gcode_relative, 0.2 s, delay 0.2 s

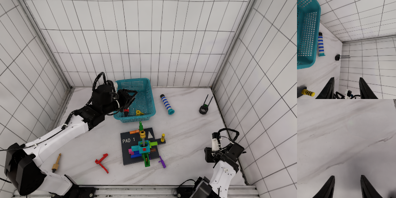R 204 -400 64, 64 -1 -77, -2 -100 0, 42. L 378 10 321, 69 -66 -31, 5 -38 93, 38. Camera -123 -60 886, 65 0 -76, 0 -100 0

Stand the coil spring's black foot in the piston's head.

T1 G91 G1 X-15.8 Y-13.5 Z-3.1 A0.8 B2.1 C-7.8 S43.1
T2 G91 G1 X0.0 Y0.0 Z0.3 A0.0 B0.0 C0.0 S37.5
